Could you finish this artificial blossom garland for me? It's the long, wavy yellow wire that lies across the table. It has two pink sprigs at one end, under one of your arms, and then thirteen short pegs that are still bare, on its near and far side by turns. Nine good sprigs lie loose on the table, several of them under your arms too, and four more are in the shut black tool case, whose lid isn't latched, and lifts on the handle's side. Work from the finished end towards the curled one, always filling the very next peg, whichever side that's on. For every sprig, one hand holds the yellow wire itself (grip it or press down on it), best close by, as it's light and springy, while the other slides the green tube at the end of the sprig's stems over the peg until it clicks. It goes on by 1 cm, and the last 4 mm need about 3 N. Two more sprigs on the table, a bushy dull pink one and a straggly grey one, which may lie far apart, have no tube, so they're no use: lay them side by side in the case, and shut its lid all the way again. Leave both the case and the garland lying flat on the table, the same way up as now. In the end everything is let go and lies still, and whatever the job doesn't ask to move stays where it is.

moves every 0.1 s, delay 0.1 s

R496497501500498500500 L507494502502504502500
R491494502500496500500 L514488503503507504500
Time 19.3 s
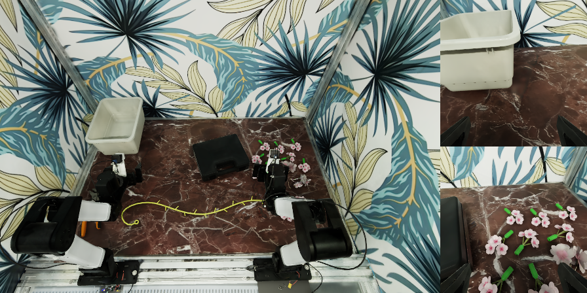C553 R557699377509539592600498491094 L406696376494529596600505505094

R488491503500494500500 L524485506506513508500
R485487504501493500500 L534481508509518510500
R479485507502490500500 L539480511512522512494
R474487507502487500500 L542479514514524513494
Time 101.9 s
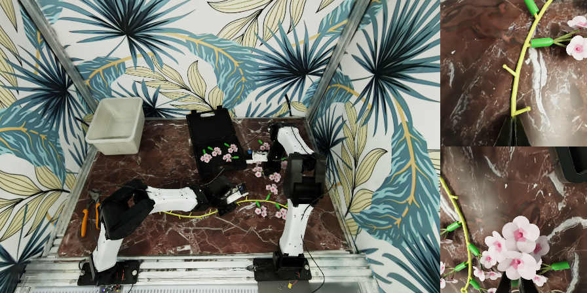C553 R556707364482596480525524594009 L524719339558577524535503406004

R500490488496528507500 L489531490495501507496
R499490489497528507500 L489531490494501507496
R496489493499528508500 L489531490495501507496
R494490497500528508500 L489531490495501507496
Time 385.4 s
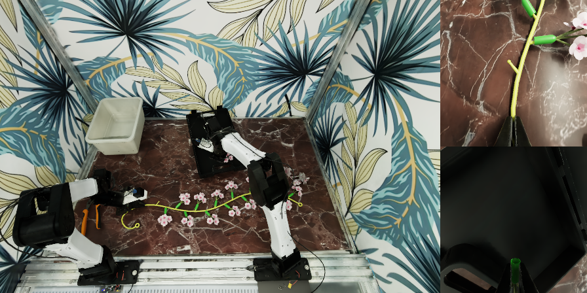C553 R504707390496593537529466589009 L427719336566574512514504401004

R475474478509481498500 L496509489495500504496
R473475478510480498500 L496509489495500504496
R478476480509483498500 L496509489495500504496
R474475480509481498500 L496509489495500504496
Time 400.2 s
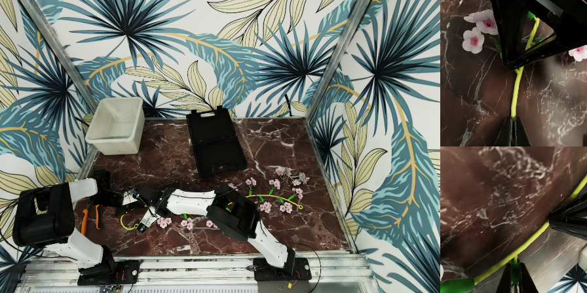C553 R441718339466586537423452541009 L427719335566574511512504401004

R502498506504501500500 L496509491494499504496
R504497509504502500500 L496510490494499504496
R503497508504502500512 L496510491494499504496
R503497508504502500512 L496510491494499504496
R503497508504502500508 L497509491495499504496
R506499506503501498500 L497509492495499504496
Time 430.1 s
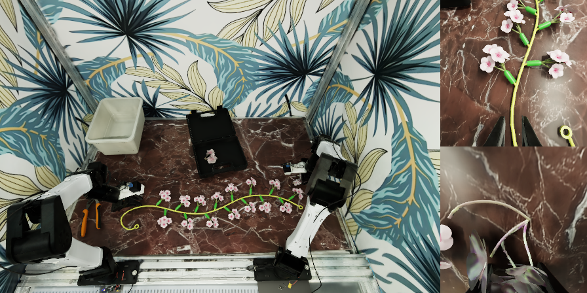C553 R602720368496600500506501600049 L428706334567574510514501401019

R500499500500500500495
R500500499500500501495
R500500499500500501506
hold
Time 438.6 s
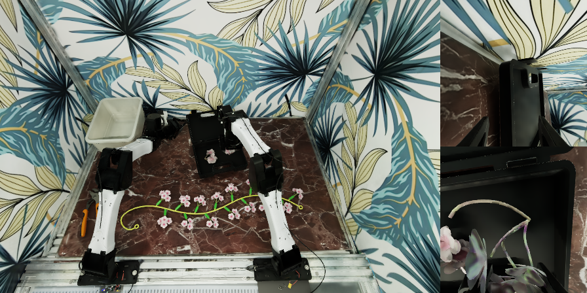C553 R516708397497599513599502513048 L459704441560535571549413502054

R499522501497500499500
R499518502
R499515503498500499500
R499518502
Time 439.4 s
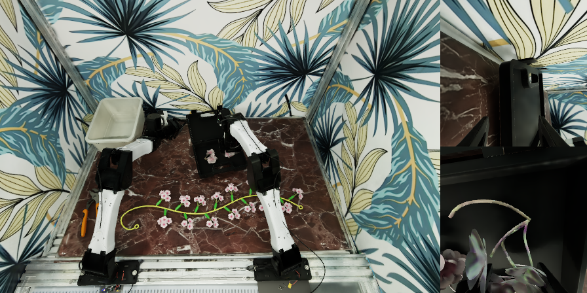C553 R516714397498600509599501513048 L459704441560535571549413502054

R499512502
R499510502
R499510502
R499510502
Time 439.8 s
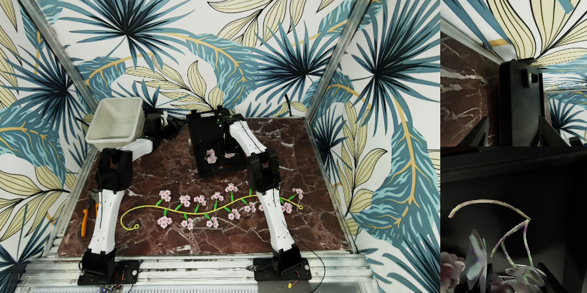C553 R516715397499600509599500513048 L459704441560535571549413502054

R499508503
R499504503
R499500503
R499497502
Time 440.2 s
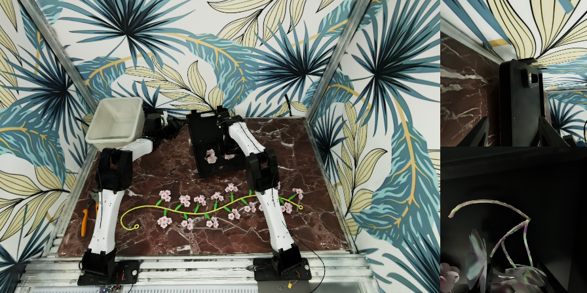C553 R516718397499600507599500513048 L459704441560535571549413502054

R500497501
R500497501
R500498501
R500497500
R500498500
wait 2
R500499499500500500521
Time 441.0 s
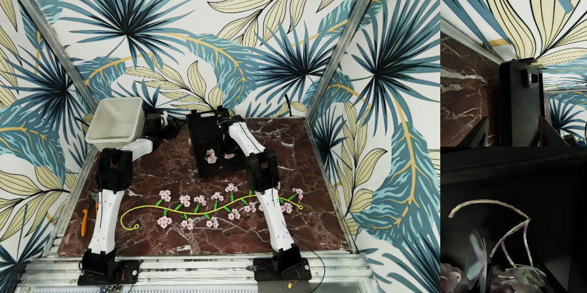C553 R515718397499600508599500513048 L459704441560535571549413502054

R500499500500500500521
R500499499500500500513
hold
hold
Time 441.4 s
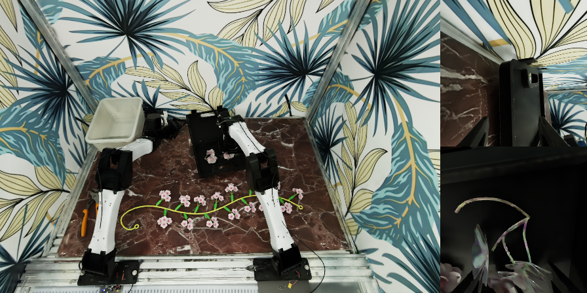C553 R515718397499600508599500513068 L459704441560535571549413502054

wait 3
R500488500502500501500
R500476500504500502500
R500461501507500502500
R499448503509500503500
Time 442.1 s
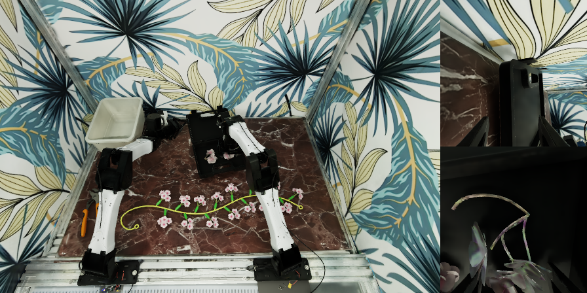C553 R516716397499600508599500513068 L459704441560535571549413502054

R503443498512499503500 L504502505
R507445491512498503500 L507504509
R507458489510498502500 L508505508
R509461490513496502513 L509510506
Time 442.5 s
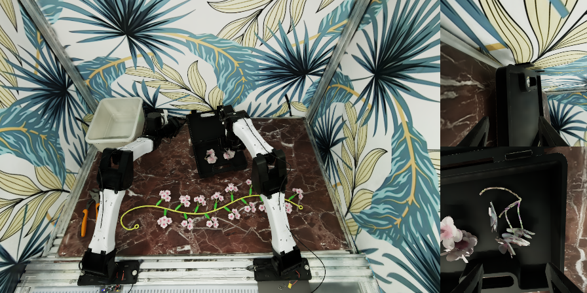C553 R517700393495598517599502513068 L459703444560533572548413500054

R511466488515495501513 L510512505
R514468483515494500507 L512511507
R515460487518494501508 L513511506
R514458492519494502508 L513511506
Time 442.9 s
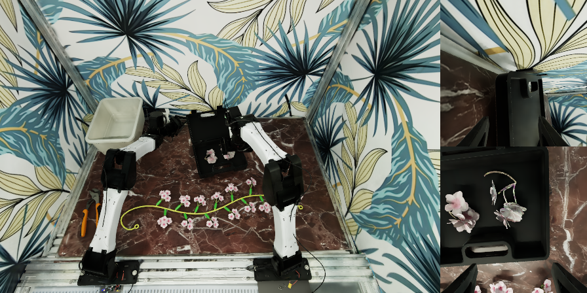C553 R521694386493597524598502517082 L461705447560533572549413500054

R513463493518495501505 L511511505
R510471495515495501500 L509511503
R508478497512496500507 L508511502
R506483499510496500506 L508510502
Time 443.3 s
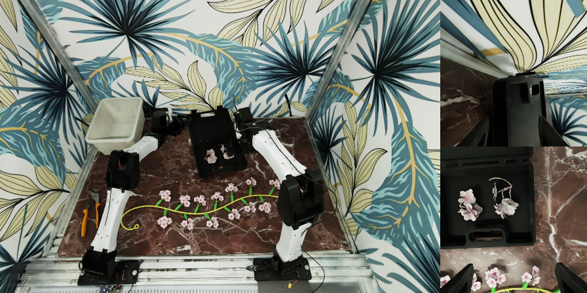C553 R526683380490592539598502522091 L463706450560534572549413500054

R506485500508497500500 L508508502
R505486500507497500500 L508508501
R504486501507498500500 L508508500
R503487500507498500500 L507508501
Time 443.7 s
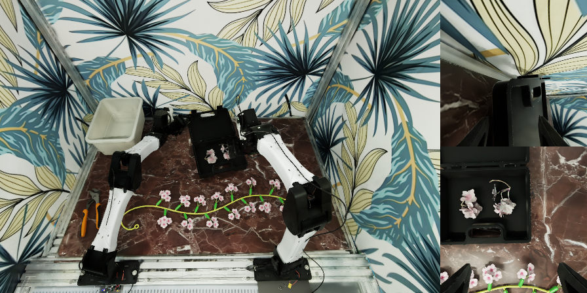C553 R528680379489590542597501524093 L465707451560534572549413500054

R503487500507498501500 L507508501
R503487500507498501500 L506508500
R503488502506498501500 L506508499
R501491504505498500500 L506508498
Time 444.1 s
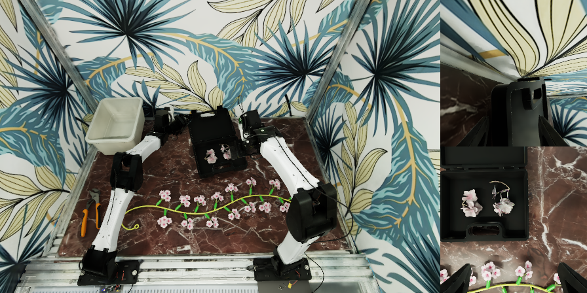C553 R529678377488589545597501524093 L465707452560534572549413500054

R500493505504499500500 L505506498
R499495505503499500500 L505506498
R499495504503499500500 L505505498
R499495504503499500500 L504505498
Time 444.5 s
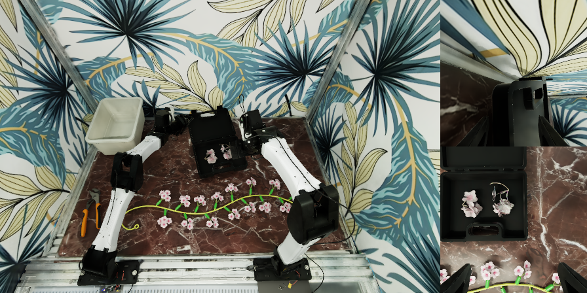C553 R529677377488588546597500525093 L466708452560535572549413501054

R499495504503499500500 L503504498
R499496503 L501502499
R499496502 L499502500
R500497501 L498502500
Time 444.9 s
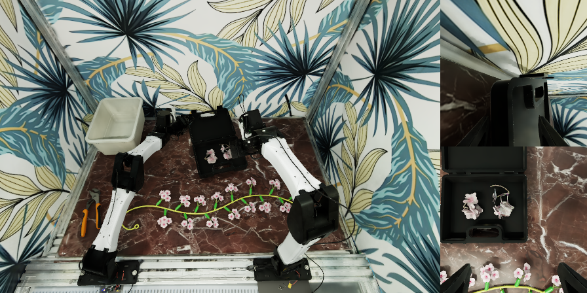C553 R529677378488587547597500525093 L467709452560535572549413502054

L498502500
hold
hold
hold
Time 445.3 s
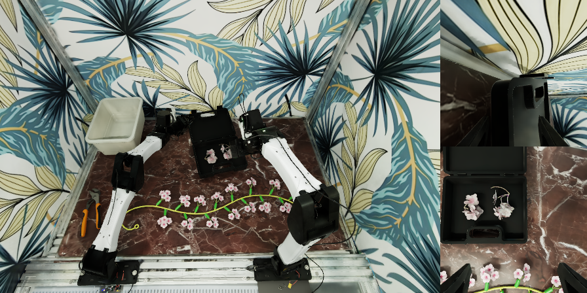C553 R529676378487587548597500526093 L467709452560535572549413502054

hold
L501497500502500500500
L501493500504501500500
L502484500507502500500
L502474500510503500500
L503462499515504499500
L504450499519505499500
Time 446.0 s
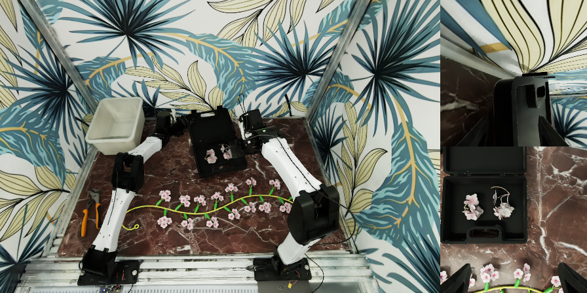C553 R529676378487587548597500526093 L467710451560534572549413500054

L505437497523507499500
L506423496526508499500
L505425496524507498500
L505423495526508498500
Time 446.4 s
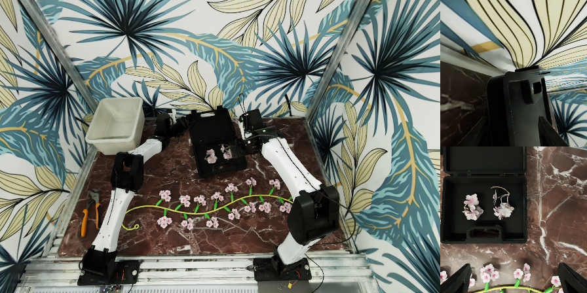C553 R529676378487587548597500526093 L468707450563527573550414489054

L505423492528509498500
L505425493526509498496
L506426495523507498500
L506426497520506498500
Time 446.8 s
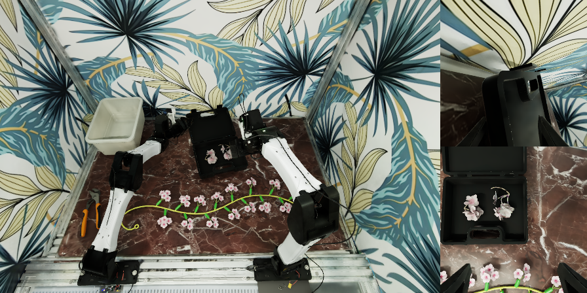C553 R529676378487587548597500526093 L468705449566522572549415481051

L506429497518505498500
L506425493522508498500
L506426493522508498500
L506424489525510499500
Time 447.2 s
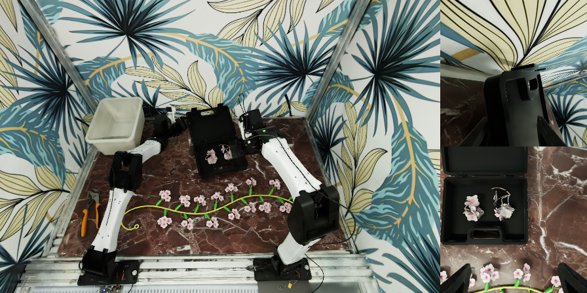C553 R529676378487587548597500526094 L469701448568517571549417473051

L506430485526512500500
L506435482527513502500
L506438479527515503500
L507440477528515504500
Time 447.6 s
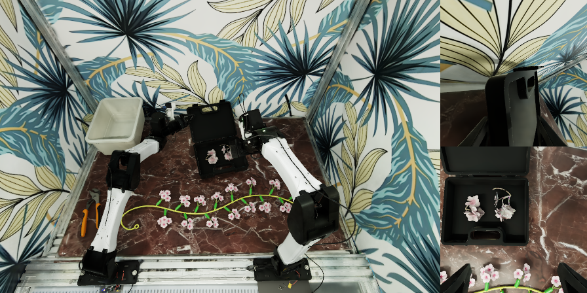C553 R529676378487587548597500526094 L470693445575508566547423457051

L508441474528516505500
L509442473528515506500
L508445472528515507495
L508447471528515508495
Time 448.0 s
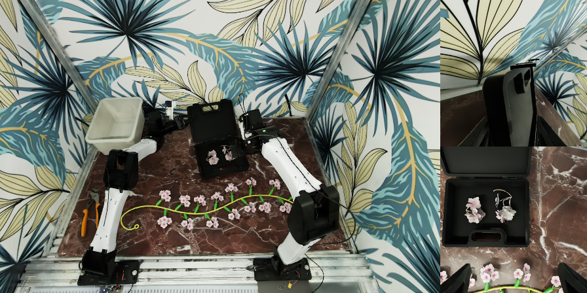C553 R529676378487587548597500526094 L471688441581504558545433442050

L507451470528514509500
L507454470527514510500
L507458470527513511500
L507462470526512511500
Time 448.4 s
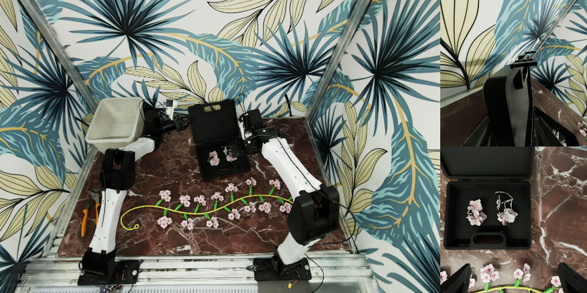C553 R529676378487587548597500526094 L474681433588502547542452423047

L507468470525511512500
L507472470524511512500
L508476470523511513495
L509479470522511513495
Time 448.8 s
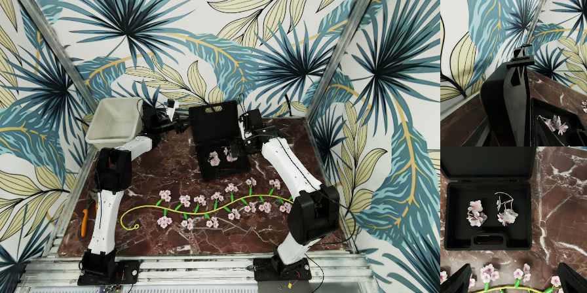C553 R529676378487587548597500526094 L475678427591504541541471413046

L510483469522510513500
L511486469521510513500
L511489470521509512500
L510491472521508511500
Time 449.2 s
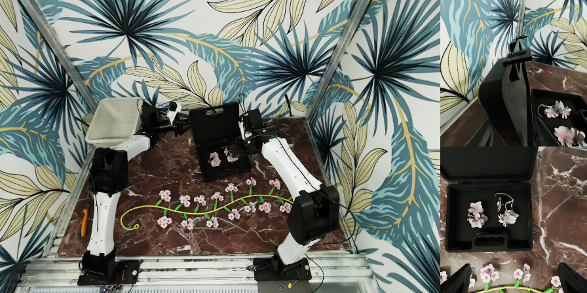C553 R529676378487587548597500526094 L476677420593510536537496407043

L509493474520506510500
L508494476520505510500
L508494478520504510500
L507494480521503510500
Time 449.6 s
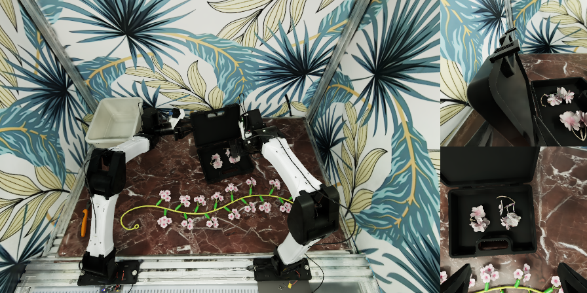C553 R529676378487587548597500526094 L478678414593513534532517407043

L507494481521503510495
L506494481521502510495
L506496481520502510500
L505501481521500510500
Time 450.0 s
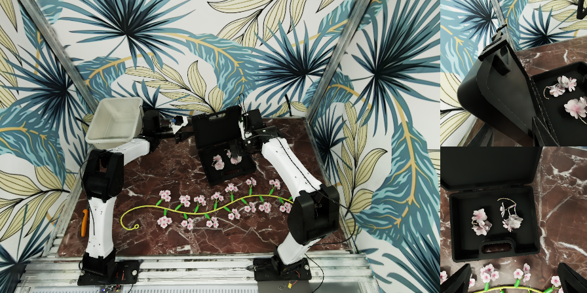C553 R529676378487587548597500526094 L480678409593515534527537411040

L504506483521499510500
L503511485521498510500
L502515488519496510500
L500518492517495510500
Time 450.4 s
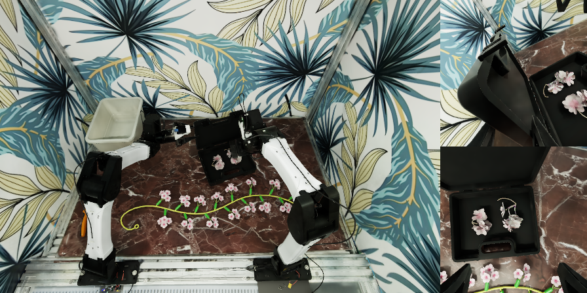C553 R529676378487587548597500526094 L483677402593513534521557421040

L498524496514493509500
L496529499511493509500
L494529502506493507500
L493532503501492507500
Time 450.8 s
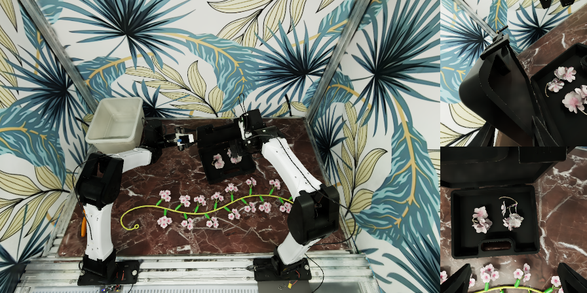C553 R529676378487587548597500526094 L485678399593510536518572433039

L492534504498492507500
L493534504498493506500
L496526503498495504500
L497523501498497503500
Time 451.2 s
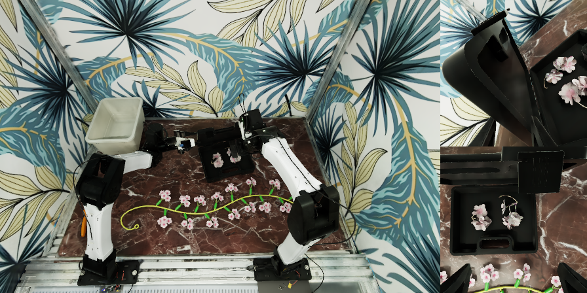C553 R529676378487587548597500526094 L484683400590514541518574435038

L500500500500500500500
L500500500
hold
hold
hold
hold
L500500500500500500500
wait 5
R504500497 L502500501498500500500
R508500494 L505500501496500499500
R514501490 L507499502494500498505
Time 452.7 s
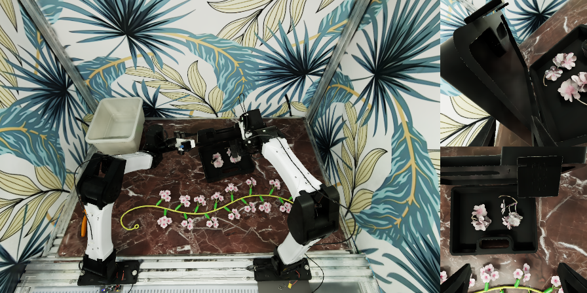C553 R529676378488587548597500525094 L483684400590514542519575436038

R519502485500498500500 L508499504492500498505
R519504483499497500500 L510500504491500498507
R517505484499496500500 L510502503490500498500
R508506489499496500500 L509505501490499498505
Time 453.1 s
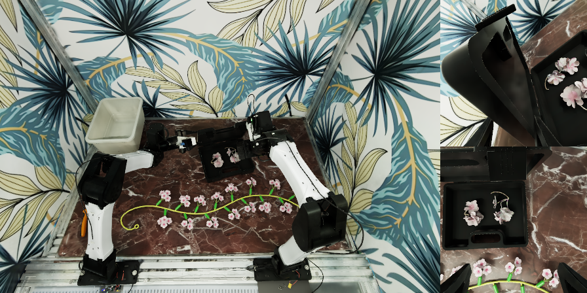C553 R536675375489586549597499524094 L485682401590513541520572433045

R501507492498496500500 L509508500489499499500
R497507495498497500500 L508511497488499500500
R497508495498497500500 L508514495488498500500
R497508495 L506515493491498501500
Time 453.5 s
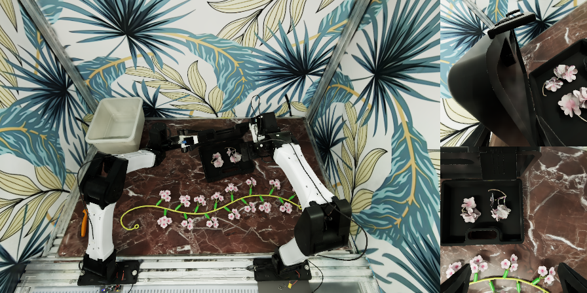C553 R538674374488586550597499525094 L488682400591513540521566428048

R497508495 L505516492493497502500
R498506496 L502518491495497503500
R499503498 L500515493497497503500
L500510495500497503500
